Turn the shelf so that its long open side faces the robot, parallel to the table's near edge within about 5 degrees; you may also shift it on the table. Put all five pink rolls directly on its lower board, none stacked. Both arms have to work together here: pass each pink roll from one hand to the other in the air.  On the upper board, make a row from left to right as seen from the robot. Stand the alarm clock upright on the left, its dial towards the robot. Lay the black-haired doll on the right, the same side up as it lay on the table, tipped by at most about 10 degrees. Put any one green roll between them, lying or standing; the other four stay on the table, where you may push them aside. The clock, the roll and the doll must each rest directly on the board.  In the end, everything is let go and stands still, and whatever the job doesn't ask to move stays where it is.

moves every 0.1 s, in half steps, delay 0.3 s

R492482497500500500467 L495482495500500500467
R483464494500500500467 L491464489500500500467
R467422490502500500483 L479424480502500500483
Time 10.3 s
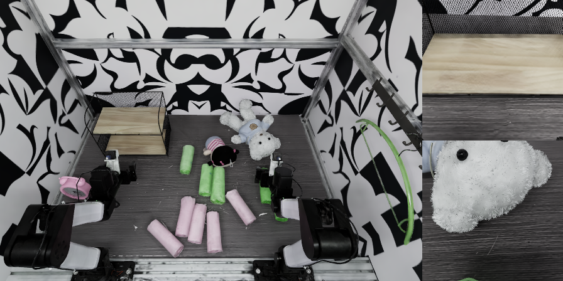C552 R562704380500548588600501499087 L409698381497536593600500504087

R454388489 L471394475
R435380492504496502500 L452384488500496500500
R424400489496494502500 L441396499494492501500
R422448491490488501500 L436442518486488502500
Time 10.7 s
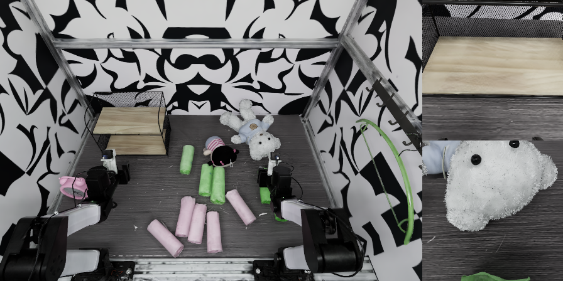C552 R558698379499548588600501501054 L407691378496535594600500505054

R425480495488484499500 L437476528484486500500
R428490501492482499500 L440492535486484500500
R450494504496488500500 L459498525490490499500
R443484511500486502500 L457482527496488500500
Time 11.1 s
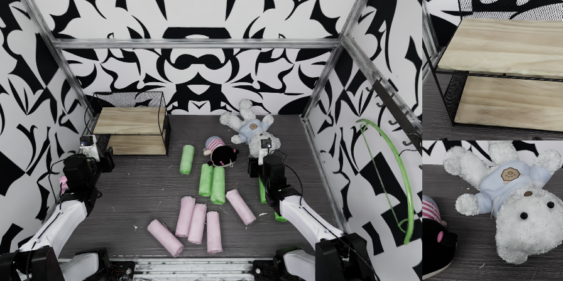C552 R544680379490544589599502510054 L396672380488531594599500512054

R433478516502482504500 L448468533500484502500
R412472521504474503500 L435460544502480502500
R433474516506480503500 L448466533502484502500
R431472514507478505500 L458472523502486502500
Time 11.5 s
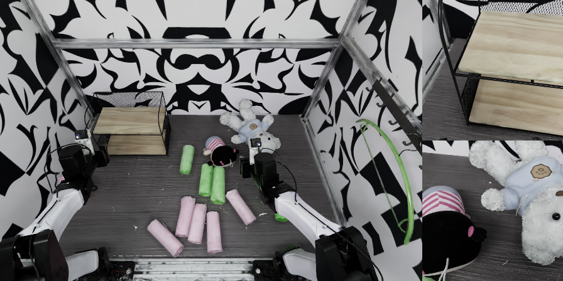C552 R535680379483547586598501519054 L389673385483537591598500518054

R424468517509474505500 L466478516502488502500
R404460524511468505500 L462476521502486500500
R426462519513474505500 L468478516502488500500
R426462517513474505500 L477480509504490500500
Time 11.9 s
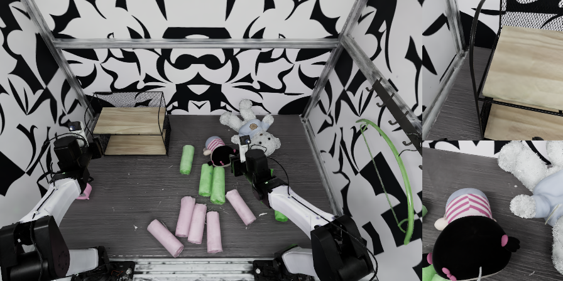C552 R525680381473548583596503529054 L383670390477537590597501524054

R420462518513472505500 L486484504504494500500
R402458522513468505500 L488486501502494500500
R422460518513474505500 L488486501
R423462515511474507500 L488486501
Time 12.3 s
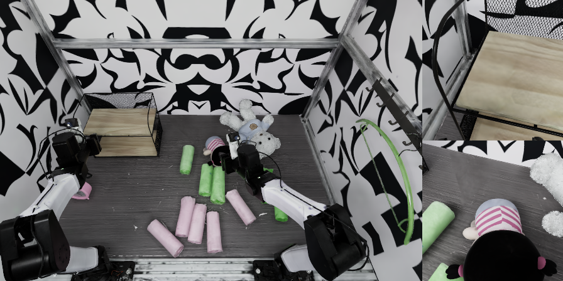C552 R514678383463547580591503541054 L380669392474537589596501528054

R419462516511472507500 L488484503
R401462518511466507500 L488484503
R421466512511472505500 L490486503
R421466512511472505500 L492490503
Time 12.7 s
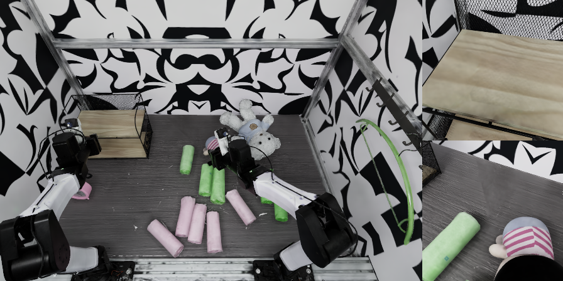C552 R502676385452545575585504552054 L380669392474537589596501528054

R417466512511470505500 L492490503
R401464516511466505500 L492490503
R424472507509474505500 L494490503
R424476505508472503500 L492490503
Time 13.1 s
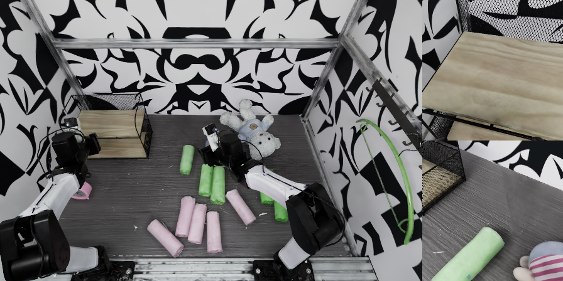C552 R491674387442543569578504563054 L379668392473537589596501529054

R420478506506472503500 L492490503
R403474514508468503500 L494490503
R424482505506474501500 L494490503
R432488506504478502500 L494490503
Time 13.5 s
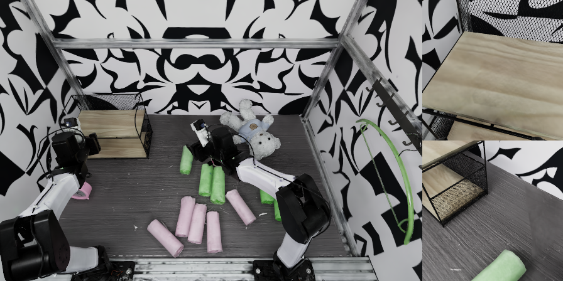C552 R480671390433540562569504572054 L379668392473537589596501529054

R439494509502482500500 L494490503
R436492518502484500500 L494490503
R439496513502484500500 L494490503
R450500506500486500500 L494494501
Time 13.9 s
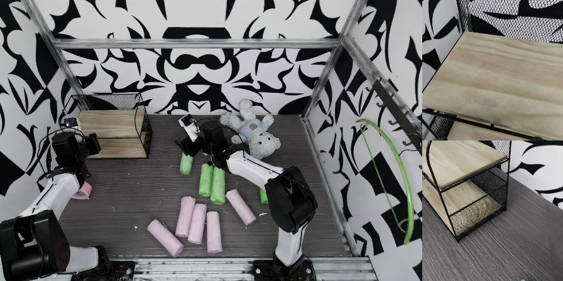C552 R469668393426537556561503579054 L379668392473537589596501529054

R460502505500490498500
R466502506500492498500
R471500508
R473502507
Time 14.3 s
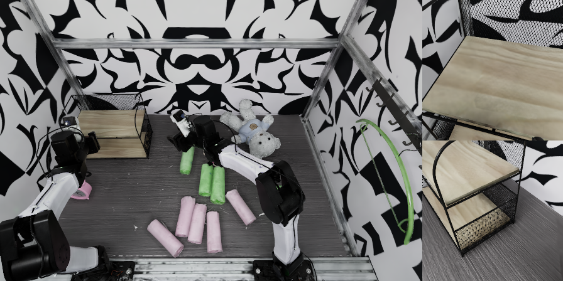C552 R461667396423536552556502583054 L379667392472536589595501530054

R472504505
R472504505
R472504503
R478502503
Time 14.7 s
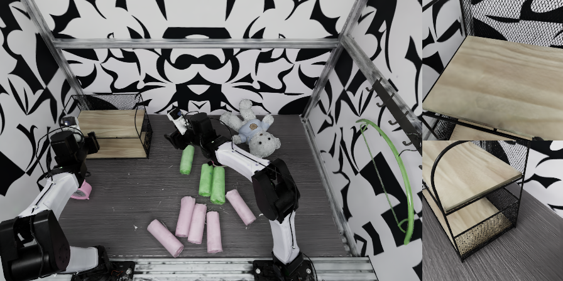C552 R458667398422537551555502583054 L378667392472536589595501530054

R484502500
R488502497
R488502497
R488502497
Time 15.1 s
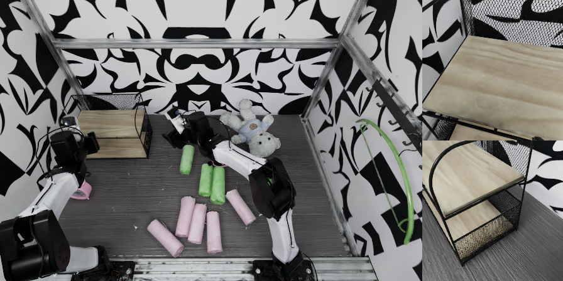C552 R456667399422537550555502584054 L378667392472536589595501530054

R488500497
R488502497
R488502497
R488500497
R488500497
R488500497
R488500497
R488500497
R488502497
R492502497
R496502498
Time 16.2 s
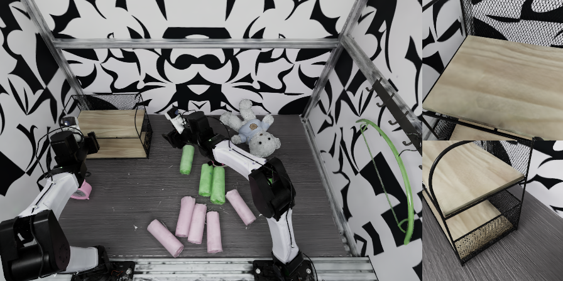C552 R456667399422537550555502584054 L378667392472536589595501530054

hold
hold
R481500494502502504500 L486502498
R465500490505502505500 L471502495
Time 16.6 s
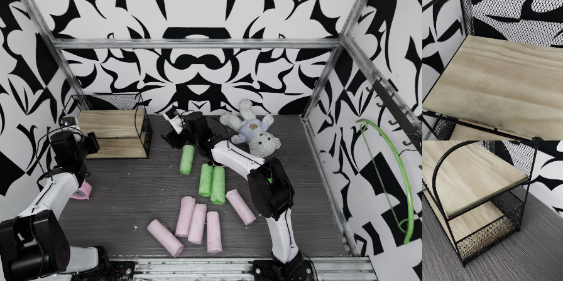C552 R455668399421537549554502584054 L378667392472536589595501530054

R438498485507504511500 L449502492500502500500
R421496483510508517500 L439500491502506502500
R428488491510510519500 L449496496502510502500
R430482500513512521500 L448494500504512503500
R431474510513514521500 L446490504504514503500
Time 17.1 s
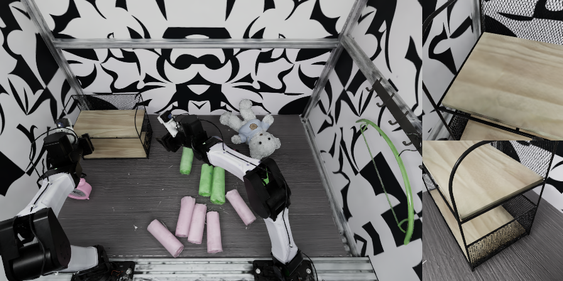C552 R448670395420536548552501586054 L371668390469537587594500534054

R446472517513516521500 L452488506505514505500
R447480527508514517500 L465488526505514505500
R450488538506512513500 L480490549507516505500
R448492555503512512500 L490492568507514505500
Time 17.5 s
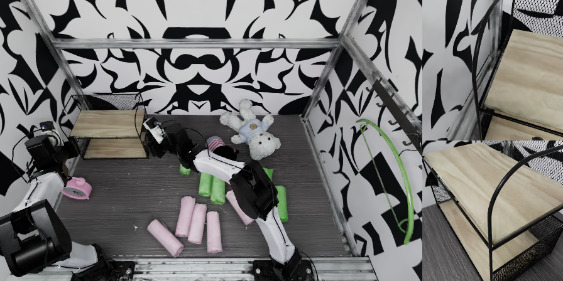C552 R435671392419529550552500585054 L358670388469539587594499535054

R450504556501510506500 L497496573505510505500
R457514547496508502500 L502492566505508505500
R462522539494506499500 L505488562507506507500
R481526524492506497495 L507486541507504507495
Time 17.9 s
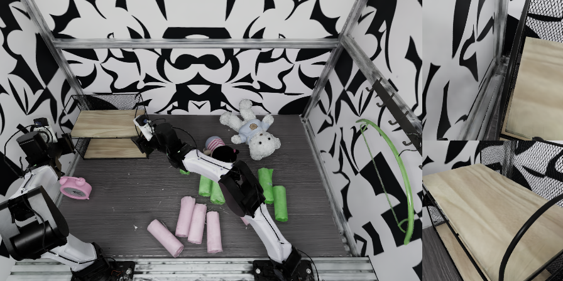C552 R424669398418521553555499584054 L352671394471539588595498532054

R493524513492506497495 L505488524505502505495
R502522504492506497494 L503488512505502505494
R502512504494506499494 L503486510505502505494
R502508504494506501494 L505490507504502503494
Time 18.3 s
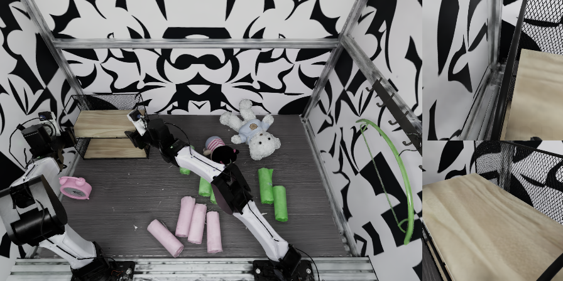C552 R418669403418520554555499583051 L352672402474538589596499529051

R503506506496506500494 L505490507504502503494
R503506506496506502494 L505490507504502503494
R503506506496506502494 L505490507504502503494
R503506506496504502494 L505490507502502504494
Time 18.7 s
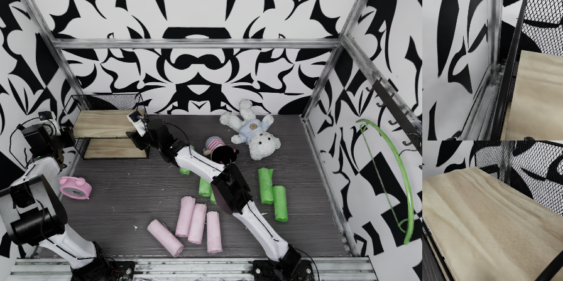C552 R418671403419522554555500583042 L352672402473538589596499529042

R503506506496504502494 L505492507502502504494
R503506506496504502494 L505494505502502504494
R503506506496504502494 L503496506502500502494
R503506506496504502494 L502496504500500502494
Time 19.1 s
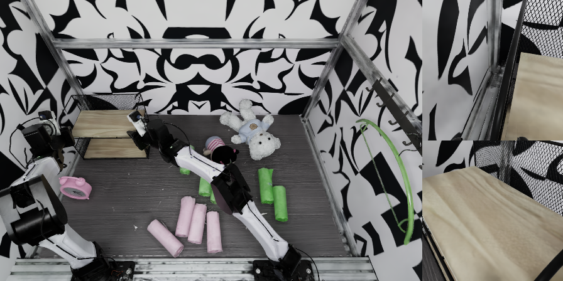C552 R418671403419522554555500583033 L352671403473537589596499529033

R503504506498504502494 L502498504500500502494
R503504506498504500494 L502498504500500502494
R502504504500504500494 L502498504500500502494
R502502504500502500494 L502498504500502502494
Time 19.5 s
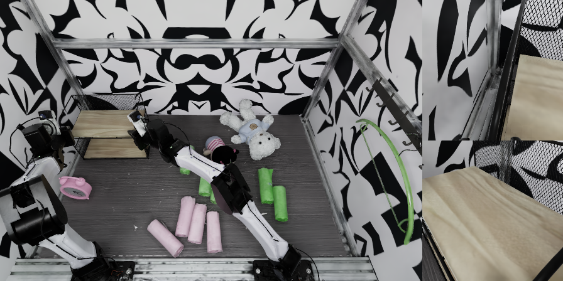C552 R418671403419522554556501583024 L352671403473536589596499529024

L502498504500502502494
L502498504500502502494
L502498504500502502495
L502498504500502502495
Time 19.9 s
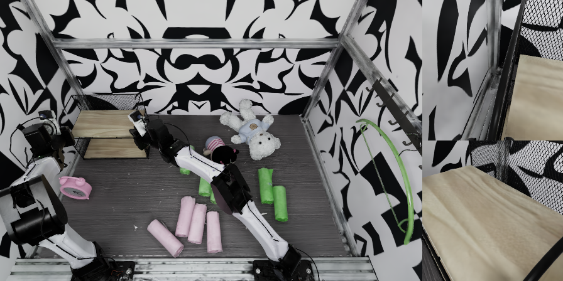C552 R419671404420522556557501582016 L353671403473536589596500529015

L502498502500500502495
L504498502500502500495
L504498502502500498495
L504498503502500496495
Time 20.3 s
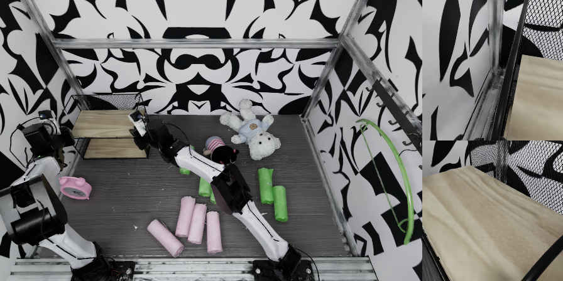C552 R419671404420522556557501582015 L352671403472536589596501529007

L504498502503500494507
R515502488500502500500 L515508492503504494500
R529502476500504500500 L526516481503510494500
R548498466500508500500 L547520472503516494500
